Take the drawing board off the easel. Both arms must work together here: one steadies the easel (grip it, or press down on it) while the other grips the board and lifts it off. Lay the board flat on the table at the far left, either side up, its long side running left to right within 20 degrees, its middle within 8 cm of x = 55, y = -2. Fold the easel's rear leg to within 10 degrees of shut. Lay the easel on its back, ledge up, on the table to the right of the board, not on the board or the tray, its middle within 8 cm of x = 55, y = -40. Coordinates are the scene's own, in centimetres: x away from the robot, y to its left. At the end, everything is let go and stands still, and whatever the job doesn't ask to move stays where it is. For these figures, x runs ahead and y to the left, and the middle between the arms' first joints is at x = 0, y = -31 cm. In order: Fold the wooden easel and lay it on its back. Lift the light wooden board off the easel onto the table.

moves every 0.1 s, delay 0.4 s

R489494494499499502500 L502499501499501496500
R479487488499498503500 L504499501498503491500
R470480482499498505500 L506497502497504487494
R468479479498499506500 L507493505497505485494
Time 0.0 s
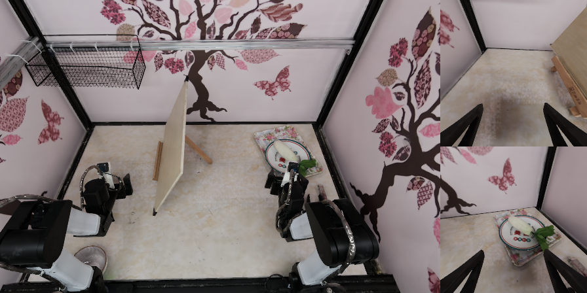C551 R566689373517520597598503482093 L404698374487537592599501513093

R470487477494500506500 L507491507497505483500
R484498484493502504500 L506492506498504487500
R484496486493503503494 L507495504498505487495
R481492486494503504494 L507495504497505486495
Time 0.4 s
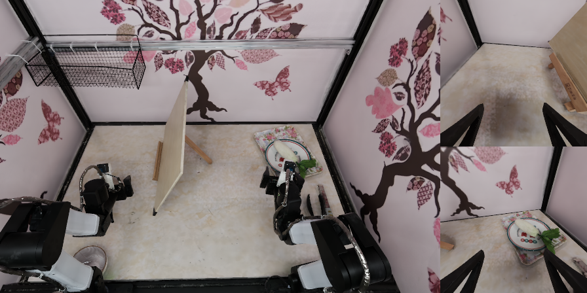C551 R556681370510517598599508488093 L406699374493542591599493511088

R471482482495501505500 L507491506497505484500
R482483487498502505500 L506489506499504487500
R484485486497503504500 L507489505499505487495
R482488484495503504500 L508491504498505485495
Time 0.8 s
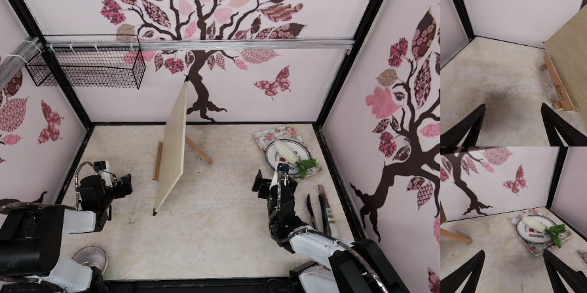C551 R548679364507523597599510490088 L407700374502547588598481508084

R472481481496501505500 L507490506498505484500
R482480487498503505500 L506489506500504487500
R485482486498504505495 L507489505499505487500
R483484484497504504495 L507491505498505486500
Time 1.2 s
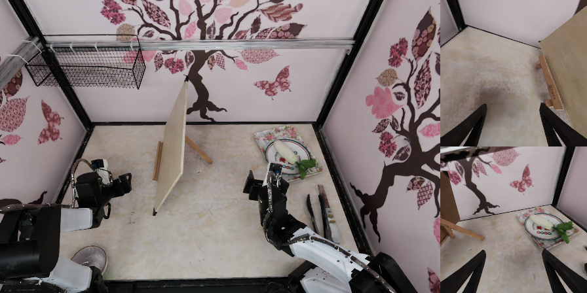C551 R539674359503526596599514493087 L409699374511549586595469506079

R474478480498502505500 L507490506497505484500
R484480486499503504500 L506491506499504487500
R486483486498504504500 L507494504497505487492
R484485485497504503500 L507496504496505485492
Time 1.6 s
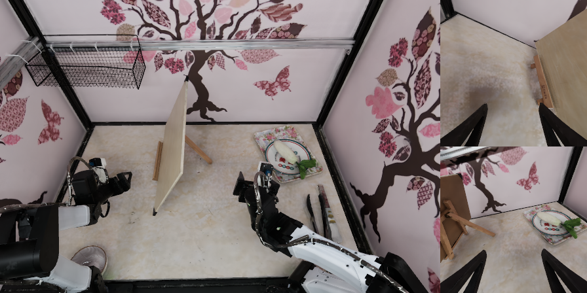C551 R530669355500528596598519495083 L410698375520550584590457504079

R473480480497501504500 L507495505496506484495
R483483486498502503500 L506494505498505487500
R486484486498503503495 L507495503497505487495
R484485485498503503495 L507494503497505485500
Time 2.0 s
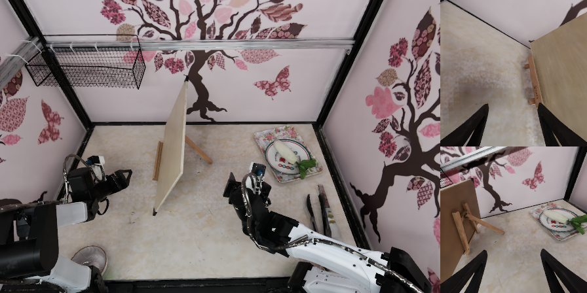C551 R521663350496529596597524496083 L412697376529549582584446502072

R474479481498501504500 L507493505496506483500
R483483486499502503500 L505493505498504487500
R485483486499503503500 L506493504497505487500
R484483484499503503500 L507493503497505486500
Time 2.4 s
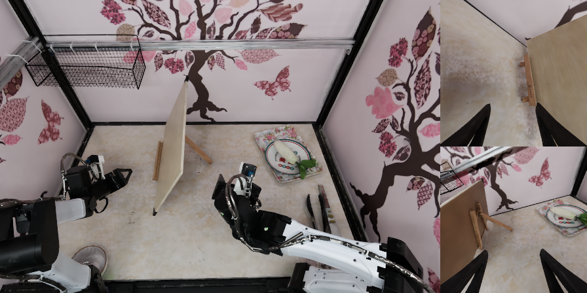C551 R512657345492532595596529498079 L414696376538548579577436501067

R475478481499502504500 L506493504496506484500
R484482486500502503500 L505494504497505487500
R486483487500503502495 L506493503497505486492
R487484486500503501495 L506493503498505486492
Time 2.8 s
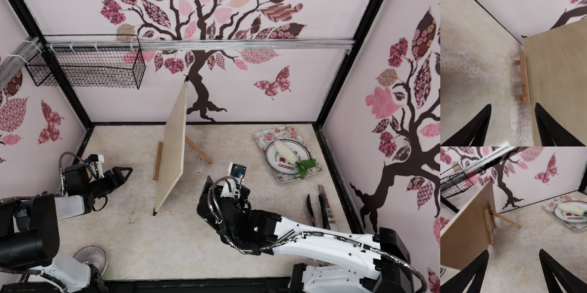C551 R503652340488533594594533500079 L415696377547545576569427501067

R482482485500501502500 L505493504498505486495
R485483486 L504492504499505488500
R494488491500502500500 L503490505500504491500
R495489493501503500500 L502489505501504492500
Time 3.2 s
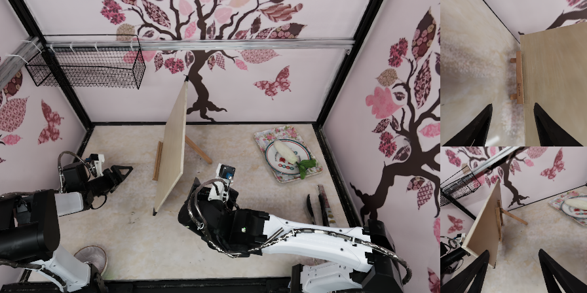C551 R494647336485534593592538501074 L417696377555542572559419502060

R497491494 L501490505501503493500
R496491493501502500500 L501493505501503493500
R497491494 L500493504501502494500
R498490495 L500492505502502495500
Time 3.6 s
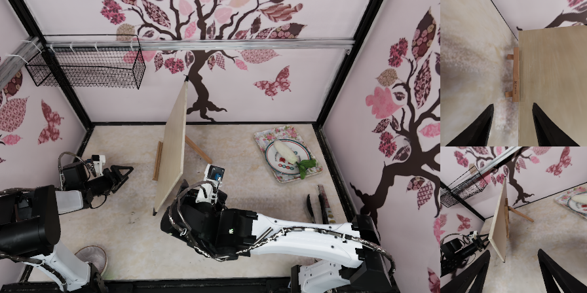C551 R488643332483535592591541501074 L418695377561539569551414504059

R498490495 L499491505502502496500
R497491495502501499500 L499492506502502496500
R498492495 L499492506502502496500
R500493497502502499500 L499493505502502497500
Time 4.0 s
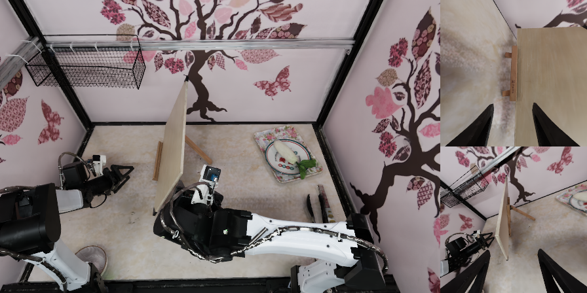C551 R486641331482536592590543501074 L419695377563537568547412505059

R501494498502502499500 L498493505502502498500
R503495498503502499500 L498493505503501498500
R504495498503502498500 L498495504
R504495498503502498500 L500498501
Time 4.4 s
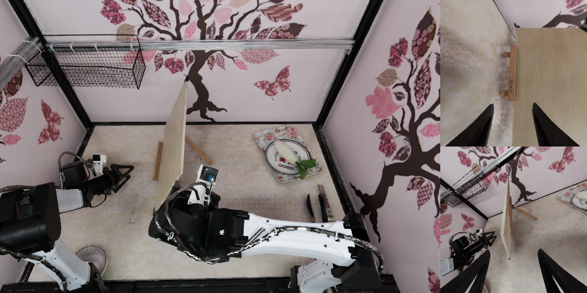C551 R484640330481536591590544501074 L419695377565536567544411505059

R504495499503502498500
R503495500502502499500
R502496500
R501498500
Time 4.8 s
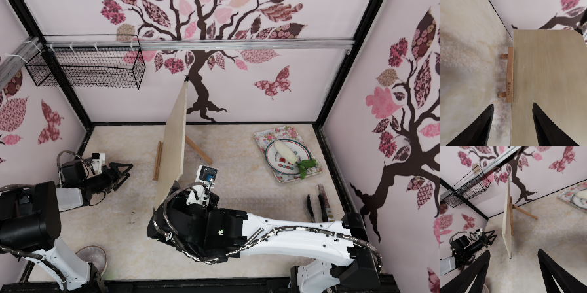C551 R484640329482536591590543501074 L419693378566533567543410503059

hold
hold
hold
hold
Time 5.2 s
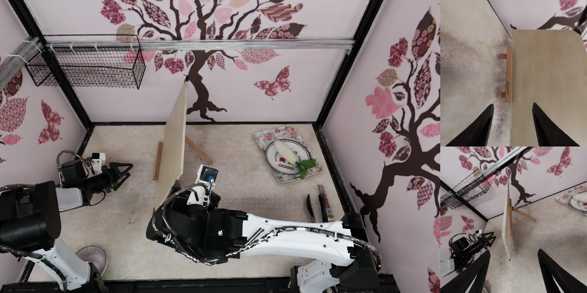C551 R485639329483534592590543500074 L419693379566533567543410502059

hold
R491503507500499500490 L507506509500500500495
R484505514500498500490 L514512517500500500495
R479508521500498500484 L521517527500500501493
R478509525499497501489 L526516533501499501495
R478508525499496501494 L524512534503498502500
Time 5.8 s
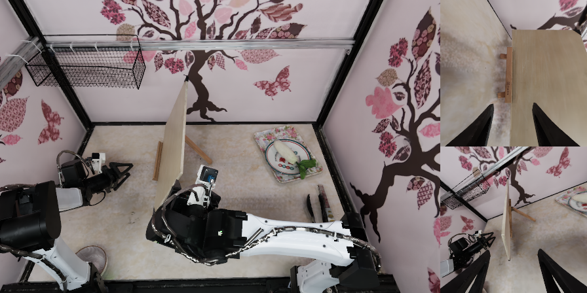C551 R485639329484534593591542500070 L419693379566533567542409502057

R481508525499496501492 L522511535503497502495
R484509524499496501492 L520510533503497502495
R487509522499496501500 L518508530503497501500
R490507514499496501500 L511504520503497501500
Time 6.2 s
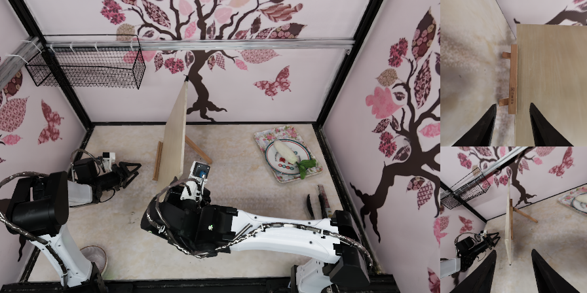C551 R480641336484534593591541500055 L427701386568534565542409504051

R491509514499496501493 L508503516502497501500
R491511515499496500493 L508501515502497501500
R492513518498497500500 L510502516502498501500
R492513517498497499500 L511503513
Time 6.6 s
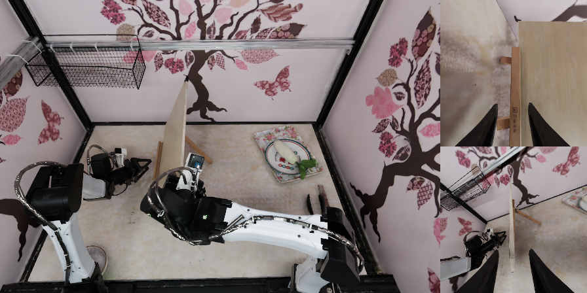C551 R477643342484533593591542501047 L433705394568534566542409503046

R493511512499497500500 L508503509
R493508510499496500495 L507502508501498501494
R494507510499497501495 L507501508501498502494
R495509511499497500500 L508501509
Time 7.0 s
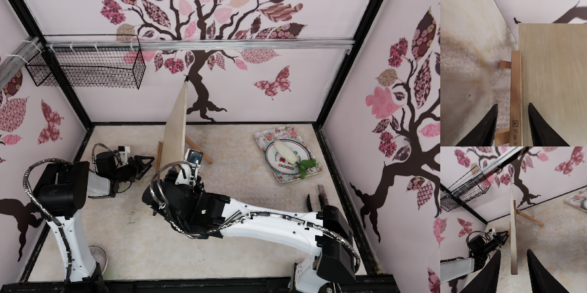C551 R476644346484534593591542501041 L435706398567533567542409502046

R495510512 L508502509
R495509510499497500500 L507503508
R495508508499497500464 L505503505500499501460
R496507505499497500464 L504502503500499501460
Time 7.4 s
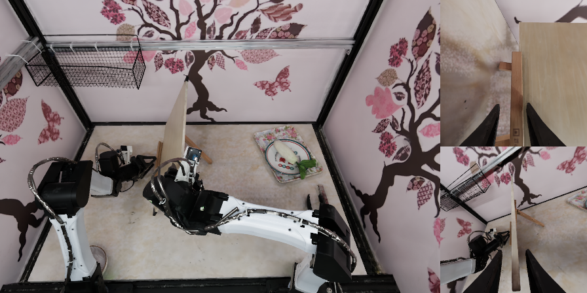C551 R475645349483534593591542501036 L436707399566533567543410502041

R496507504499497500485 L503505502498498501481
R498508503499498500493 L501505501498498501481
R498508503499498500493 L501505501498498501481
R498508503499498499493 L502505501
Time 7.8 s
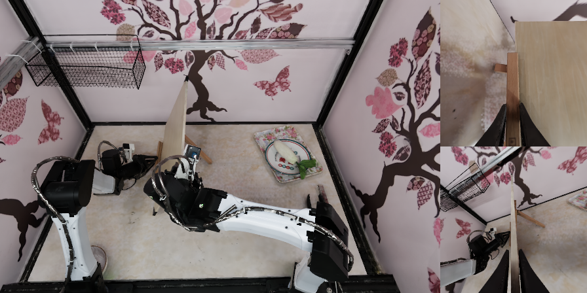C551 R474645351482534593590543502008 L438706401567532567542409501020

R498507502 L502505500
R498507500 L502505500
R499506499 L502505500
R499506499 L502504499
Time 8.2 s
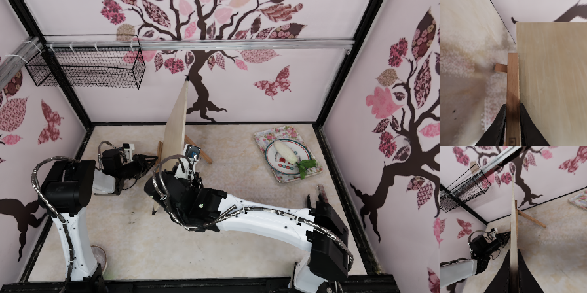C551 R474646351482533593590543502008 L438706401567532567542409501020

R499506499 L501504499
R499506498 L501504499
R499506498 L501504499
R499505498 L501504498
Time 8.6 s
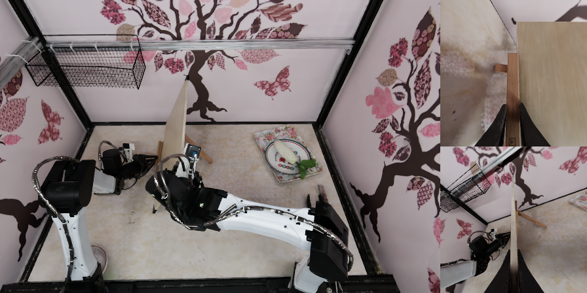C551 R474646352482532593590543502008 L438706401566532568542409501020

R499505498 L501504498
R498505498 L501504498
R499505498 L501504498
R499505498 L501504498
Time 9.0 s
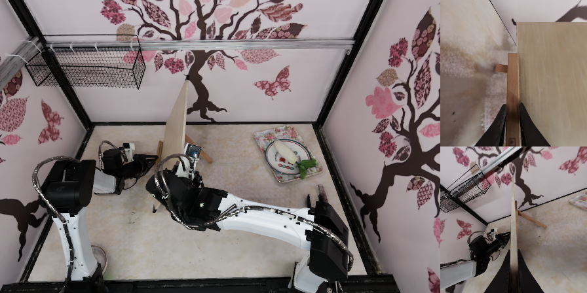C551 R474646352482532593590543502008 L438706402566532568543410501020

R499505498 L501504498
R499505498 L501504498
R499504498 L501504498
R499504499 L501504498
R499504499 L501503498
R499504499 L501503498
R499504499 L501503498
R499504499 L501503498
R499504499 L501503498
R499504499 L501503498
R500504499 L501503498
R499504499 L501503498
R499504499 L501503498
R504494499 L501503498
R508484498500500500493 L501503498
R514467496501501500493 L500503498
R520450494503501500493 L501503498
R521435490505501500493 L500503498
R522422487507500501493 L499503498
R520430490509502502493 L498503498
R520425488511501503493 L497502498
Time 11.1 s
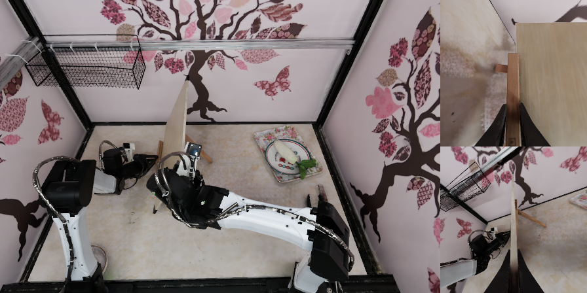C551 R475645352481536591591542503008 L438706402566532568543410501020

R520432493512504505493 L497502498
R521421490513503506493 L497502498
R521426494514505508493 L497502498
R520431497515506509493 L497503499
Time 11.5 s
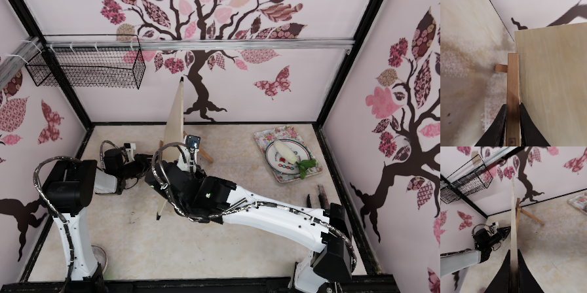C551 R476638348477542588593537507008 L439706402566532568543410501020

R522424495515505510493 L497503499
R522425497515506511493 L497502499
R521427499515506511493 L498503499
R522420495516505511493 L499503498
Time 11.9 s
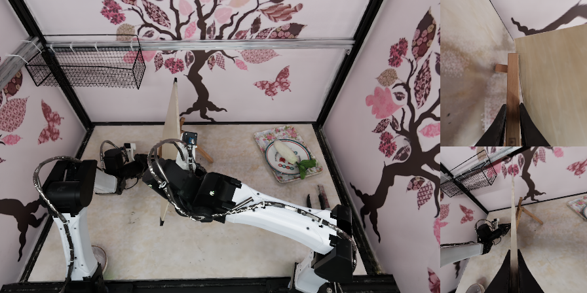C551 R476634344475545586594532511008 L439706402566532568543410501020

R521422497517506512493 L500502498
R520425498517506512493 L500502498
R522420496517505512493 L500502498
R522422499516506514493 L500502498
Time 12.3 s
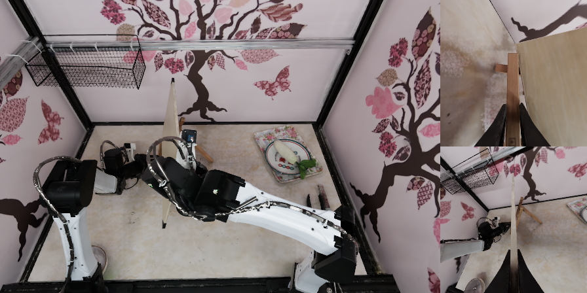C551 R476630342473547584595530513008 L439706402566532568543410501020

R522424500516507514493 L500502499
R520431506517510517493 L500502499
R522421501517508516493 L500502498
R522422502517508516493 L500502499
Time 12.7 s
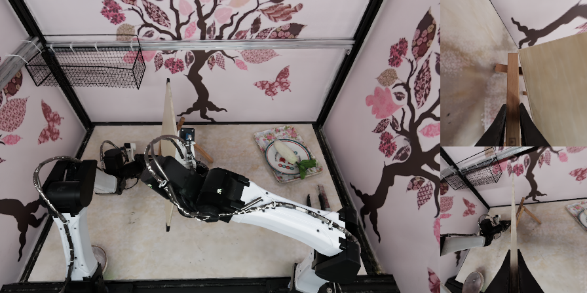C551 R477626338471549582595524520008 L439706402566532568543410501020

R521423503518509517493 L500502499
R518431509518511518493 L500502499
R522424504518508516493 L500502499
R521422504518508517493 L500502499
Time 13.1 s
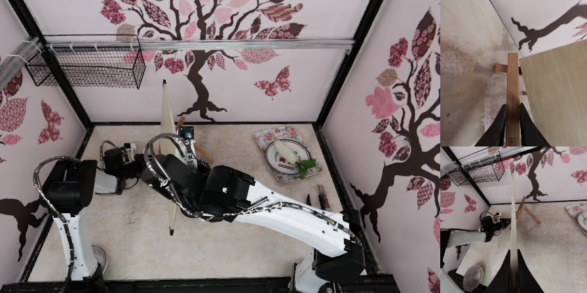C551 R478623336469551581595522523008 L439706402566532568543410501020

R520424505518509518493 L500502499
R518430510518511519493 L500502499
R521424504518509517493 L500502499
R520423505518509518493 L500502499
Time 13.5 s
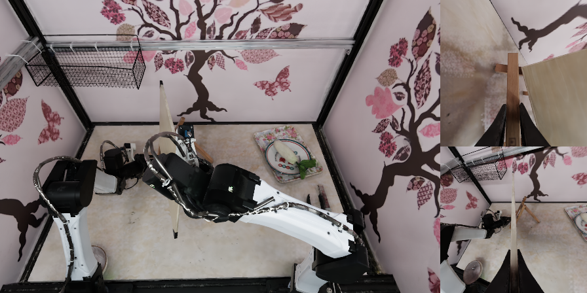C551 R479621334468552579595520526008 L439706402566532568543410501020

R519424506518509519493 L500502499
R522422504518507517493 L500502499
R522427505518508516493 L500502499
R520427507518509518493 L500502499
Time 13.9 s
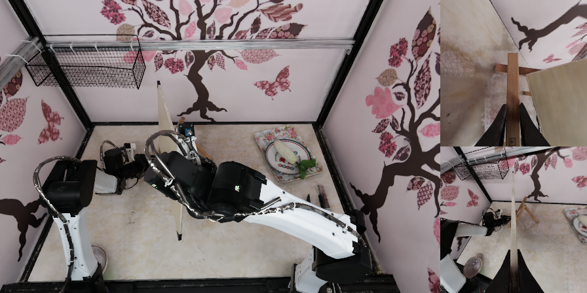C551 R480618332466552578594518529008 L439706402566532568543410501020

R522423503518507517493 L500502499
R522426505517508517493 L500502499
R520428507517509518493 L500502499
R518435511517511519493 L500502499
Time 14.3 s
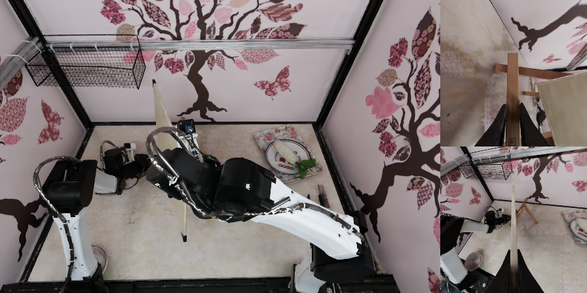C551 R482614329465552577593515532008 L439706402566532568543410501020

R516441513517512519493 L500502499
R514442513517512519493 L500502499
R514440514517511520493 L500502499
R514440514517512521493 L500502499
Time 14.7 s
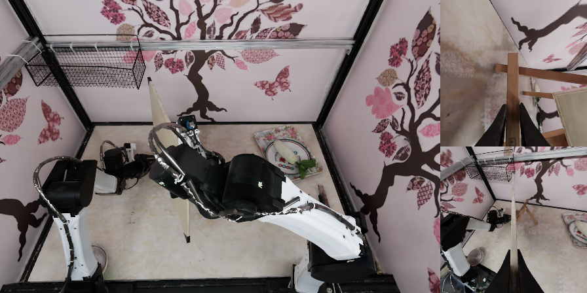C551 R483610327463553576593514535008 L439706402566532568543410501020

R514444515516513520493 L500502499
R514452515514513518493 L500502499
R512460515512512515493 L500502499
R508471514510511512493 L500502499
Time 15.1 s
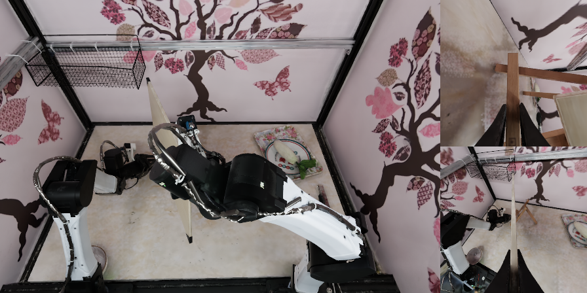C551 R483608327462551577592514537008 L439706402566532568543410501020

R503480512508509509493 L500502499
R499487510506507506493 L500502499
R498493507504505504493 L500502499
R498498505502503502493 L500502499
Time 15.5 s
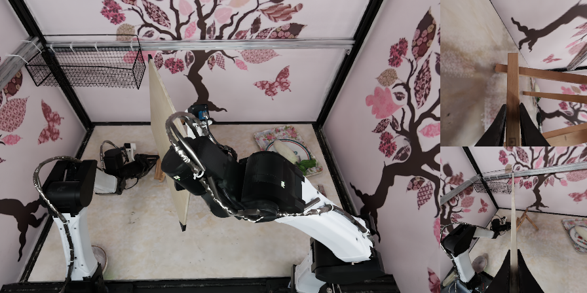C551 R487599328461541582592521534008 L439706402566532568543410501020

R498502503 L500502499
R498504501 L500502499
R499503500 L500502499
R500502499 L500502499
